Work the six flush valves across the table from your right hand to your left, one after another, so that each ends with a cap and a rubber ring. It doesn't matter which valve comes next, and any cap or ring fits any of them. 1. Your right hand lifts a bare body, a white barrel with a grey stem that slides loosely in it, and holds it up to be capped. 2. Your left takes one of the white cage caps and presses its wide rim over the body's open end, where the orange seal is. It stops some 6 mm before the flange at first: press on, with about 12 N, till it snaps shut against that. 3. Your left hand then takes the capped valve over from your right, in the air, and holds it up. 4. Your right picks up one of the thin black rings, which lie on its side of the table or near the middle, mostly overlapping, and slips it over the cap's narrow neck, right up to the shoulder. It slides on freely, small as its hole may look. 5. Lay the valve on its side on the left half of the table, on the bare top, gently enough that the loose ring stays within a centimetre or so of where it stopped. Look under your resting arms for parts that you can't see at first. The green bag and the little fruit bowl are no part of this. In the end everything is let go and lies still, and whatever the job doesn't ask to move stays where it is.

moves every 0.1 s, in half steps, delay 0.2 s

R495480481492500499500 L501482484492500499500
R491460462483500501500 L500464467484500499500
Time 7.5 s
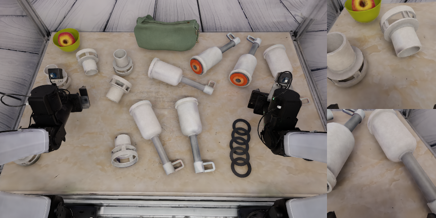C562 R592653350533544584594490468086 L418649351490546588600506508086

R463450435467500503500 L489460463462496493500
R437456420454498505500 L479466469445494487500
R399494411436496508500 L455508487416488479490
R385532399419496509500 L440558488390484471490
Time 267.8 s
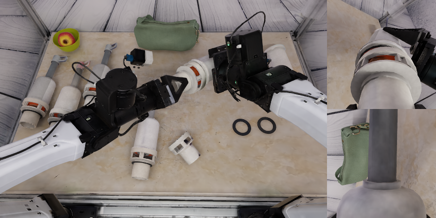C562 R535622357482563576522577441070 L509611329577526558551421468051

R485494494501494504490
R485494494501496504490 L508506507500498500490
R487494493501496504490 L514510512500496503490
R487494493501496504490 L522516519498498501490
R482494493499492506490 L524522522499502498490
R478496491499490506490 L532528529499508496490
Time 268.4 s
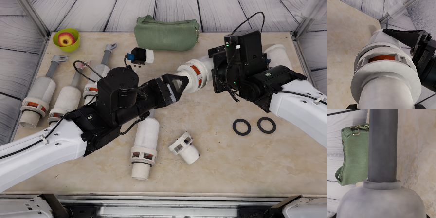C562 R536622357483563576521578441070 L510611330576527559552421468051

R478492491500490507490 L540528530500514493490
R470492490500488507490 L546538538500516493490
R463492488500486507490 L548550539496516495490
R444492482500478510490 L535546529495510496490
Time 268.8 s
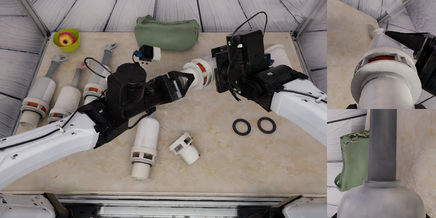C562 R540622358488563576520577439070 L515613334579524556549420466051

R427490477498472514490 L521542517494504502490
R411490472499466518490 L486518488495492506490
R408490472497464520490 L461500469496480511490
R408490472497464520490 L447490457494476512490
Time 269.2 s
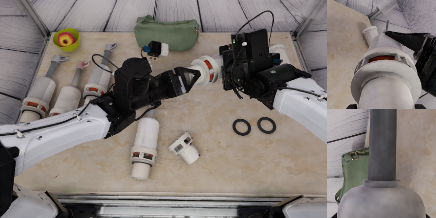C562 R546623360497563578519577439070 L519615338584521550543418461051

R421490475498468517490 L445482454497474512490
R447488483500478513490 L464486469498482507490
R472490489500486507490 L481492482500490503490
R490492493500494503490 L496498491
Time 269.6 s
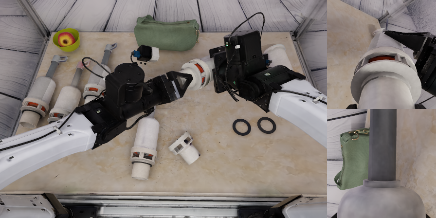C562 R536623357484563576521577440070 L512612333577527558552421468051

R496494495 L498500494
R496494495 L498500494
R496494495 L498500494
R496496495 L498500494
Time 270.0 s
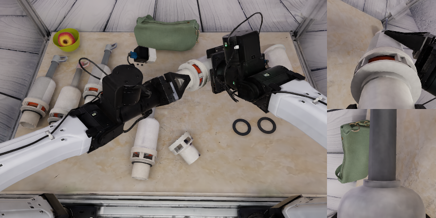C562 R534622357481563575521578440070 L511612331576528559553421469051

R498496497 L498502497
hold
hold
R498496501
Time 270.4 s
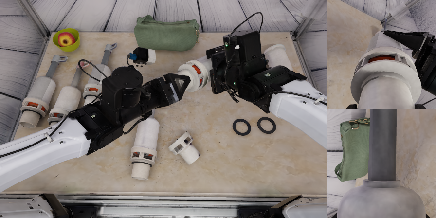C562 R534622356480563575521577440070 L511611331575527560553421469051

R498496501
hold
hold
hold
